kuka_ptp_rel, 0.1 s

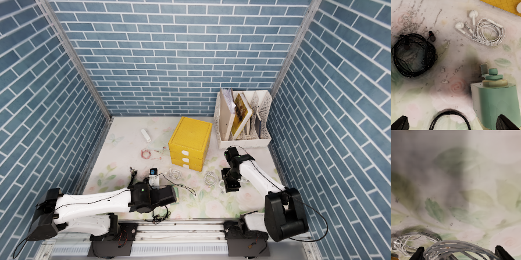R joints 14 77 46 -57 -9 97, 199 -232 67, -1 15 -99, -99 -11 -1, 63. L joints -74 74 52 -59 -29 -75, 141 106 121, 51 1 -86, 6 -100 3, 81. Camera -117 -51 891, 64 -2 -77, -1 -100 2

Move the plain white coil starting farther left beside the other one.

R: PTP_REL {A1 -2.86, A2 0.71, A3 -0.30, A4 0.84, A5 -0.17, A6 -1.82}
R: GRIP(21.9)
L: PTP_REL {A1 -3.41, A2 4.00, A3 2.41, A4 -1.58, A5 -2.11, A6 -4.59}
L: GRIP(81.8)
